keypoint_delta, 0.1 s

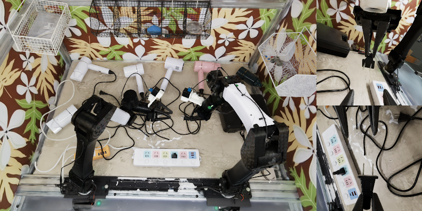R 144 736 379, -53 84 -12, 42 38 82, 13. L 44 755 407, 96 -2 -29, -26 -49 -83, 41. Camera 898, 0 86 52, 100 1 0

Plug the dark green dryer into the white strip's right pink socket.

R497491499492495505479486485 L515487495492497487501492497
